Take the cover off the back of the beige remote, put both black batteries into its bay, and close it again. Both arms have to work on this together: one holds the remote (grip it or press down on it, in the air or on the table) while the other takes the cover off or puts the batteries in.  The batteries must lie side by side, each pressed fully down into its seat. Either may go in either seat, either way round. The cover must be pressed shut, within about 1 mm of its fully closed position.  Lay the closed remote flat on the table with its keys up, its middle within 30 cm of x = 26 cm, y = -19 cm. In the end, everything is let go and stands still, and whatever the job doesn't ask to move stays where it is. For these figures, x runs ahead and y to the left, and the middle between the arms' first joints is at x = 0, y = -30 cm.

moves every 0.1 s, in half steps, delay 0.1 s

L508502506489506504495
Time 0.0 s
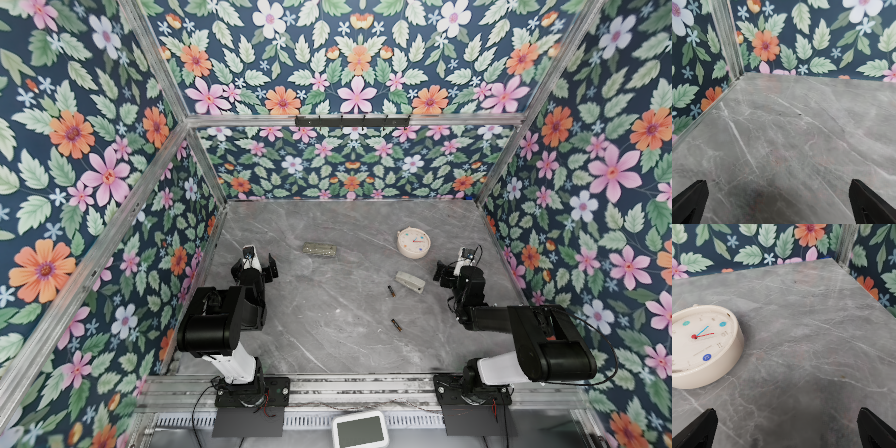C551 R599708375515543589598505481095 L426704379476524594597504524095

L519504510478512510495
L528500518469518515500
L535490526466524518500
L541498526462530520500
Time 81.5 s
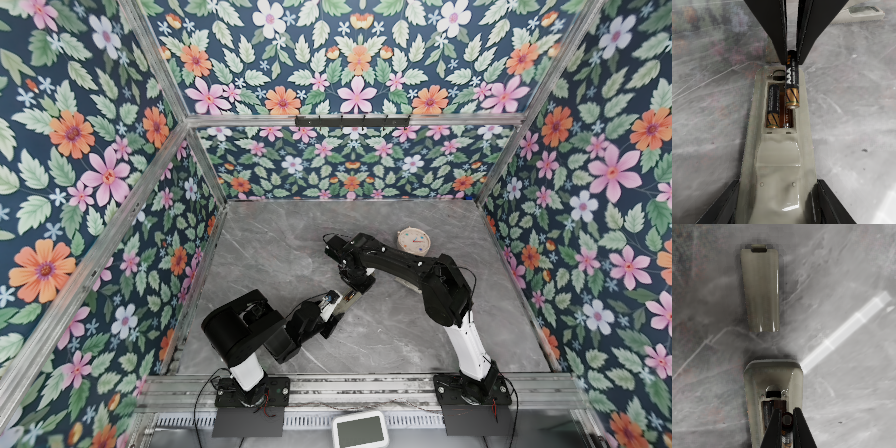C551 R517719355507600505570499428009 L500727341559552561572500430049

R496494506
R495492504
R495494504
R498496501
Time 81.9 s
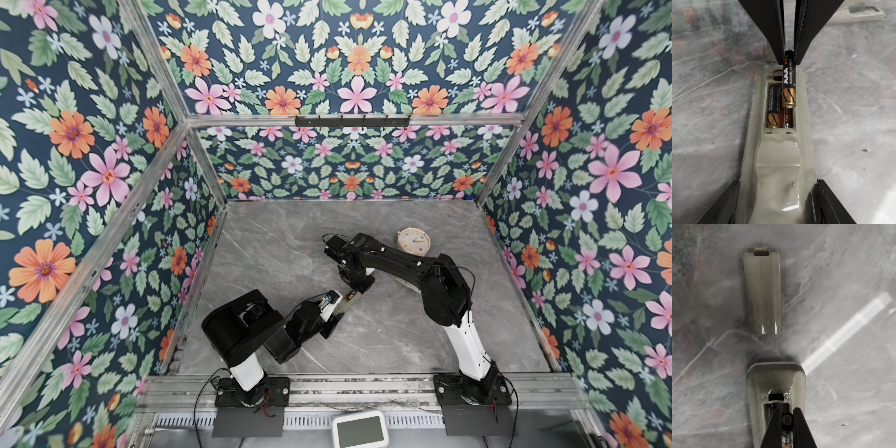C551 R517719355508600506569499428009 L500727341559552561572500430049

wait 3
R499508503
R500520506500498500500
R501528504
R506536500
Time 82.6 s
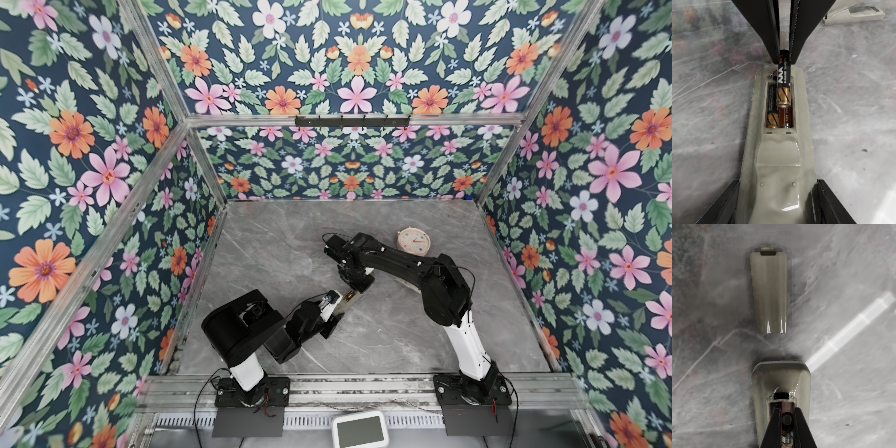C551 R516719356506600508569501428009 L500727341559552561572500430049

R509534497496498495500
R511528496496498495500
R509522497496498495500
R509522497496498495500
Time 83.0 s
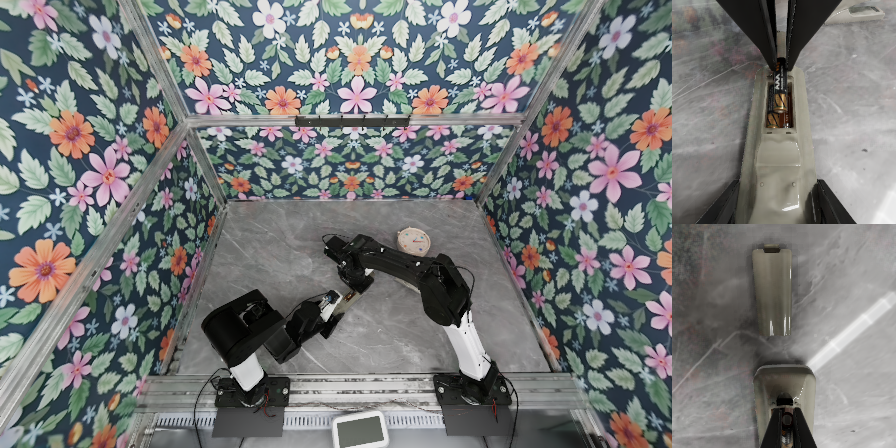C551 R515721356506600508569502428009 L500727341559552561572500430049

R504522492
R498522488495496498500
R498522488
R492522484
R487520481496496499500
R484520480
R483516481495498504500
R481510483496500506500
R481510481496500506500
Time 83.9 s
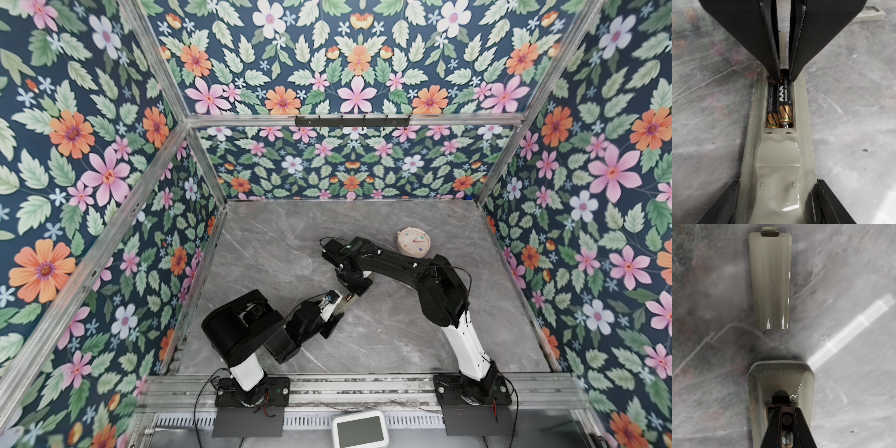C551 R515722355507599507571500429009 L500727341559552562572500430049

R483510481494500506500
R483510483494500506500
R486510484493500505500
R486510484493500505500
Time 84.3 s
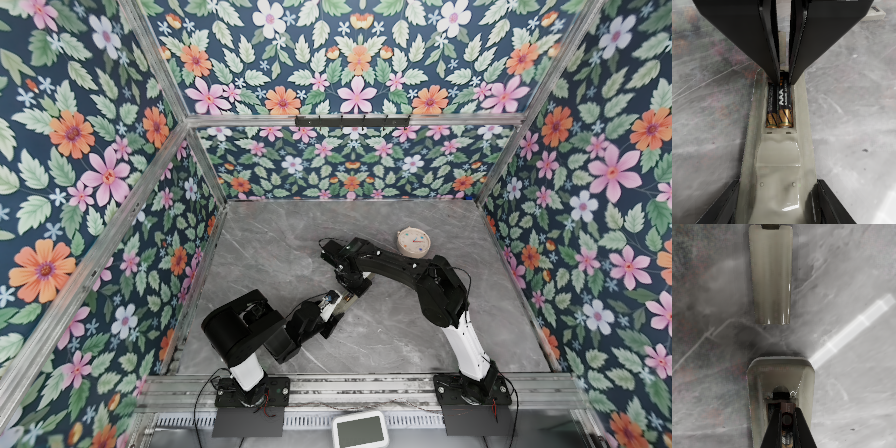C551 R514722354507599507571500429009 L500727341559552562572500431049

R486510486493500505500
R486510486494500506500
R486508486496500506500
R489508487495500504500
R490508489495500504500
R490506489
R490506489
R490506489
R490506489
R490506489
R490506489
R490506489
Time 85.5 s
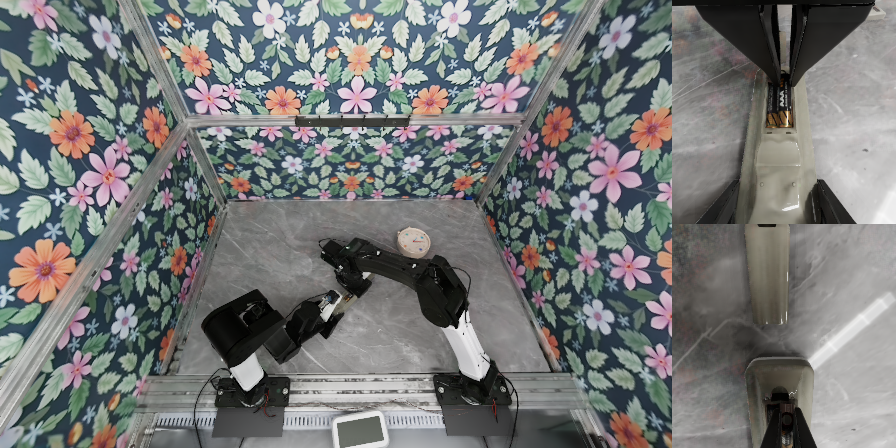C551 R514723354507599507570500429009 L500727341559552562572500431049

R490506489
R490506489
R490506491
R490510491489498510500
R490512491483498517500
R490512491483498517500
R488506489486496515500
R488504489489496512509
R488504491491496512509
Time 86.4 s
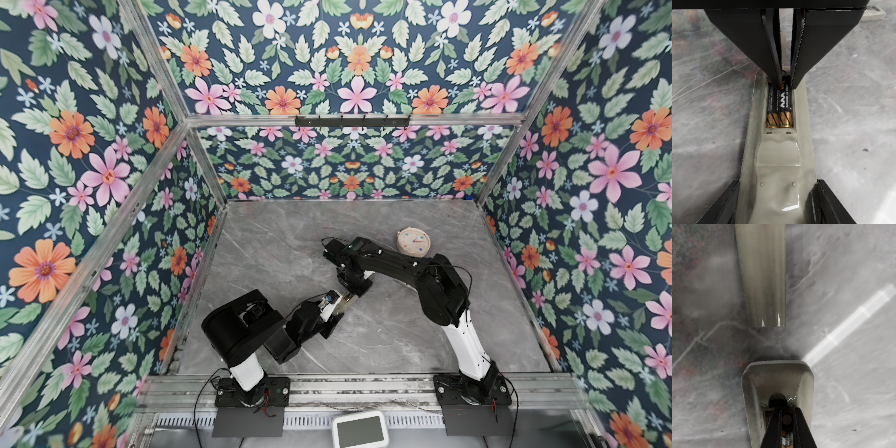C551 R514724354504600504569500428010 L500727341559552562572500431049

R490506489491496510507
R504506492494496502500
R509502497
R509502497
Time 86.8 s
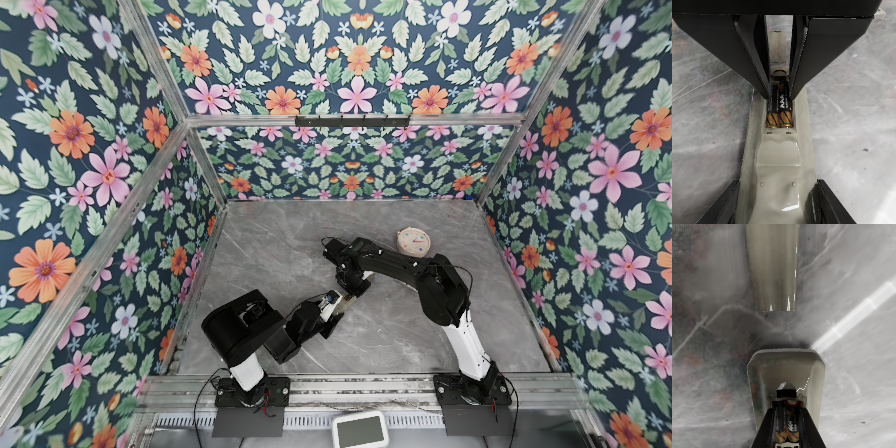C551 R512724353499600501569502428017 L500727341559552562572500430049

R519494506
R526486514
R522478507
R515470501496498495500
R514470504500500494483
R515470505500500494483
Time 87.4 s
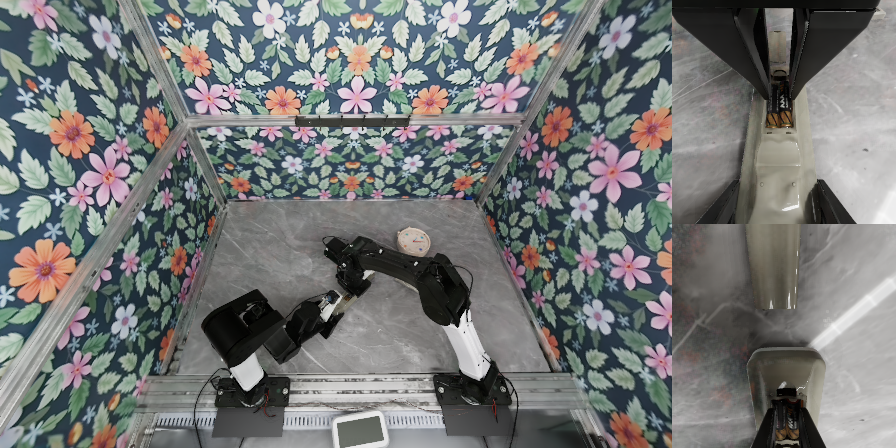C551 R510724352496600498570502429011 L500727341559552562572500430049

R526476514505500490495
R533478522507502489500
R535478526507502489500
R535478526509502488500
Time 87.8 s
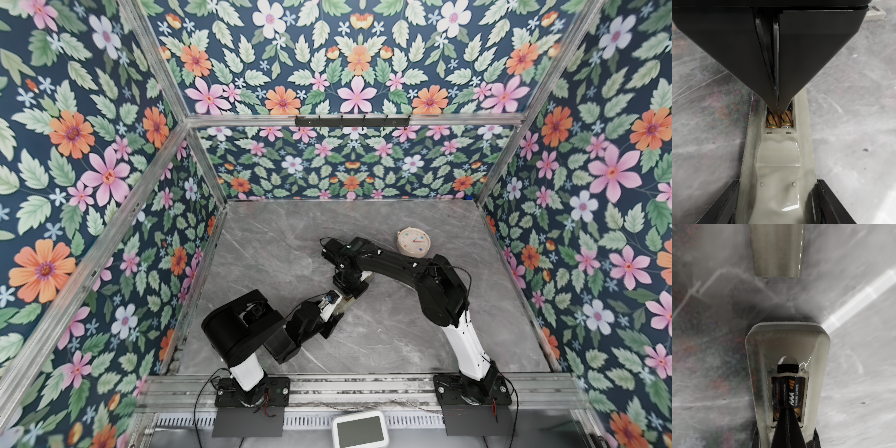C551 R508723350494600495571501429000 L500727341559552562572500430049

R531480523509502488500
R529484522509502490500
R521488518506502494500
R511488513506500498500
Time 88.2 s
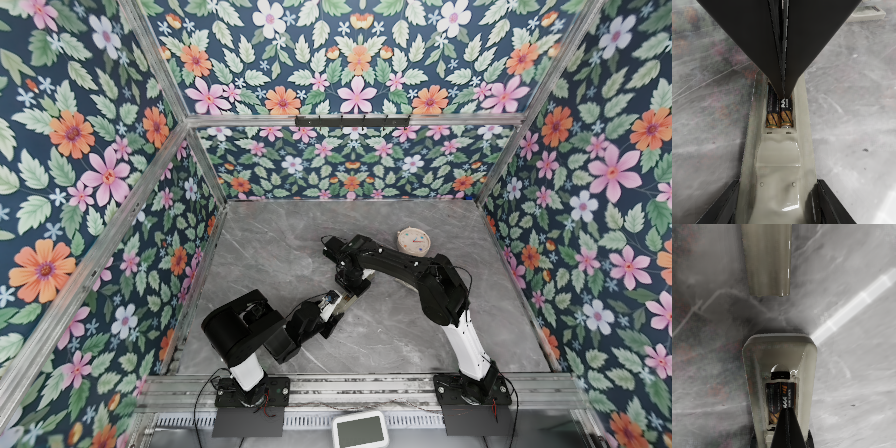C551 R512722351498600497570499429000 L500727341559552562572500431049

R503490508
R497492503
R496492501
R496492499
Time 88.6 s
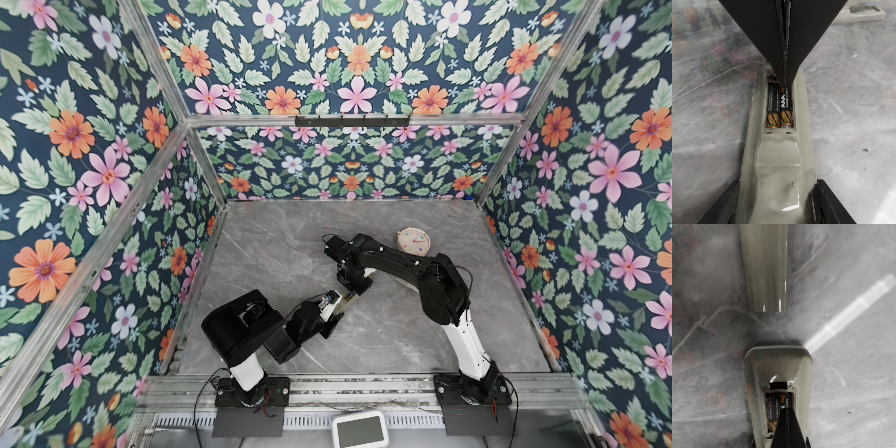C551 R513722353500600498570498429000 L500727341559552562572500431049

R496492499
R496492499
R496494499
hold
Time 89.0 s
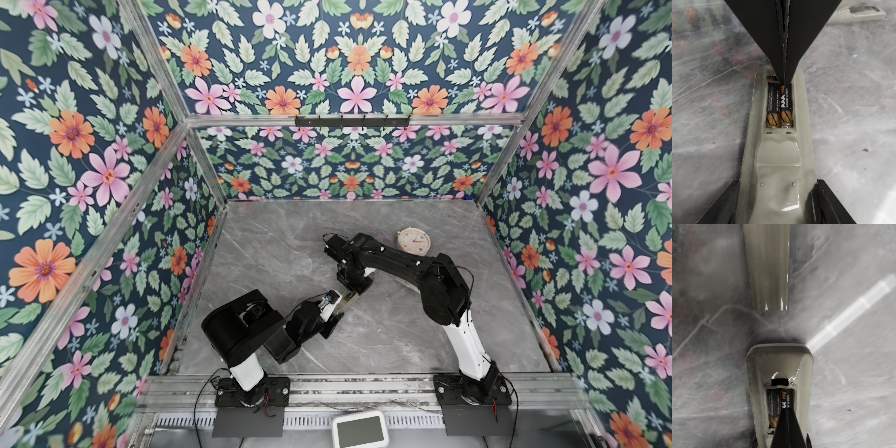C551 R513721353499600499570500429000 L500727341559552562572500431049

hold
R499504498
R501504497
R501504497
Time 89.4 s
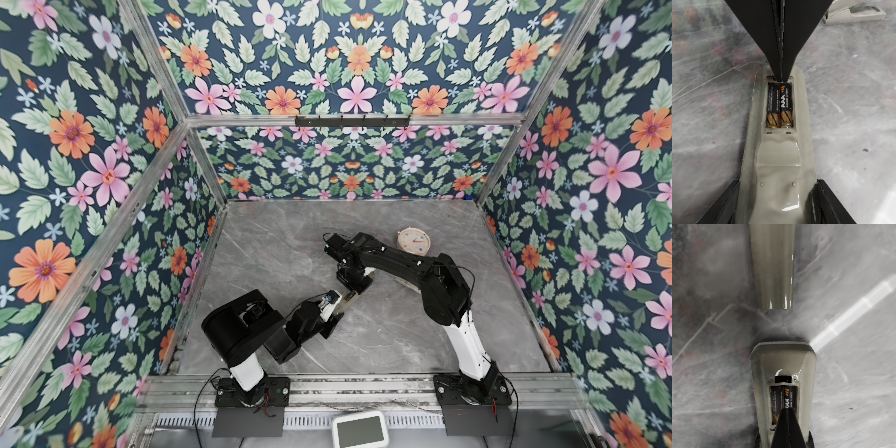C551 R512720353499600500570501429000 L500727341559552562572500431049

R501504496
R501504496
R501502497
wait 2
R499510498
R500518500499502498500
R502524499
R502526499
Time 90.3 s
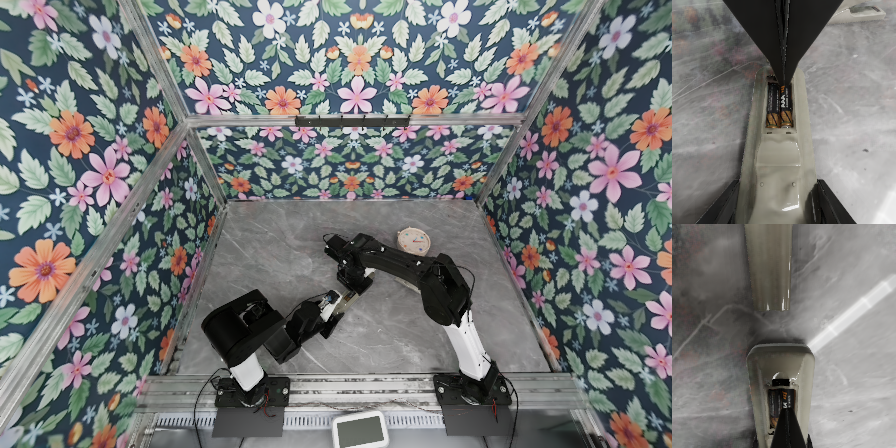C551 R513721353499600499570500429000 L500727341559552562572500431049

R503524501
R501522502
R501522502
R501522496497502499500
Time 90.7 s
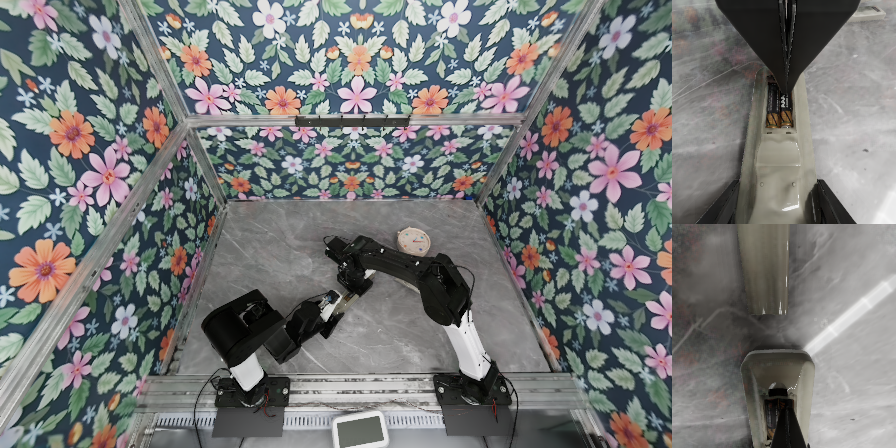C551 R513724353499600499570500429000 L500727341559552562572500431049

R497516492496502499500
R497512492
R498512494
R498512494
R500512494
R500512494
R500512494
R500512494
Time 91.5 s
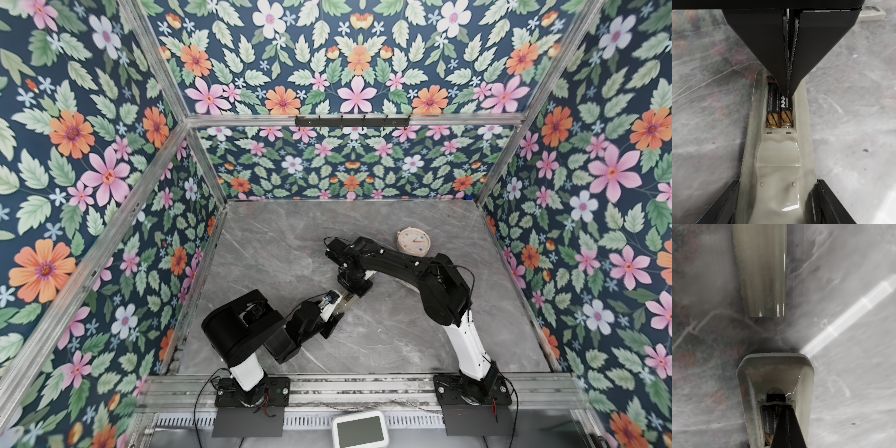C551 R513724352499600499570500429000 L500727341559552562572500431049

R501512496
R501512496
R501512497
R501512497
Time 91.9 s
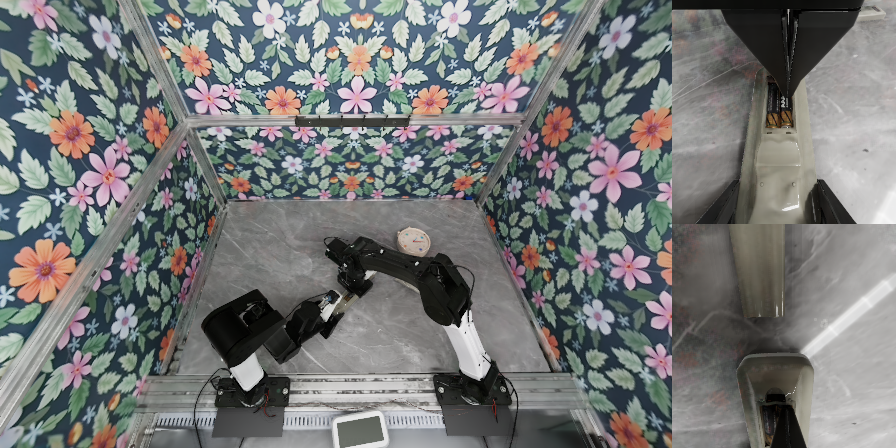C551 R513724352499600499569500428000 L500727341559552562572500431049

R501512496
R501512496
R501510497
R501510497
R501510497
R501510497
R501510497
R501510497
R499486498
R500464500500500500500
R507438508
R514412516
R532420544504498501540
R552440564506498500540
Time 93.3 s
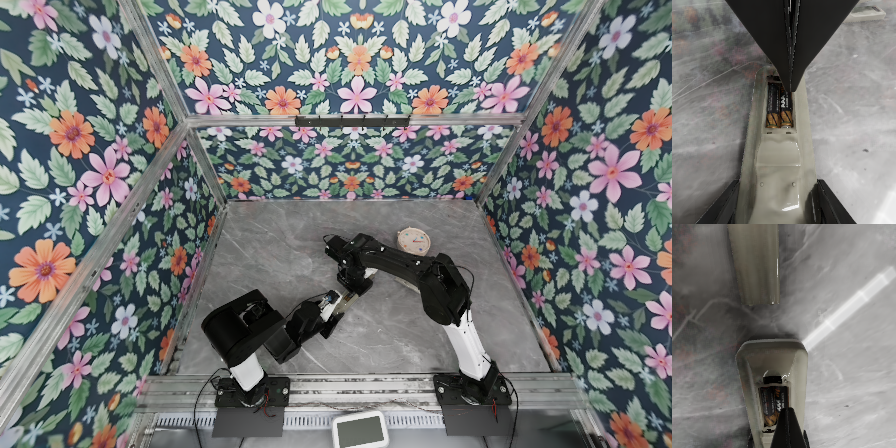C551 R513720352498600496569498428007 L500727341559552562572500431049

R568462572507498495525
R569470575508496497500
R558472573510492499500
R549472567510490499500
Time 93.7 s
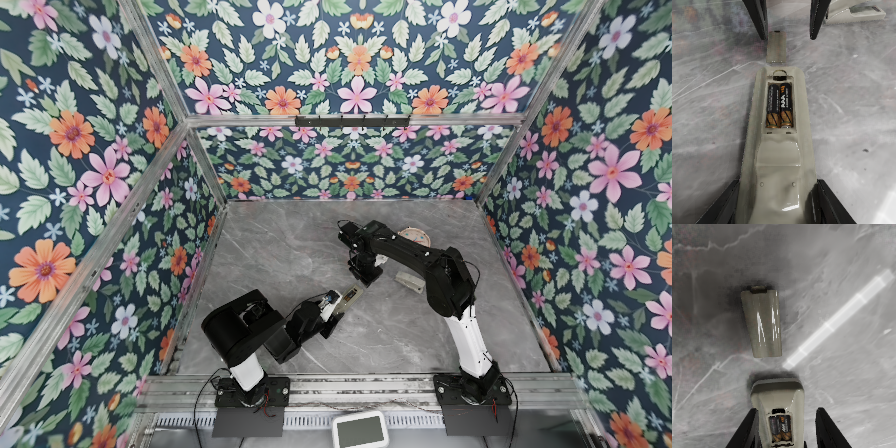C551 R522719361498600494567497425040 L500727341559552562572500431049

R534468554512490498500
R527472546512490498500
R525476540512492498500
R525478540512492498500
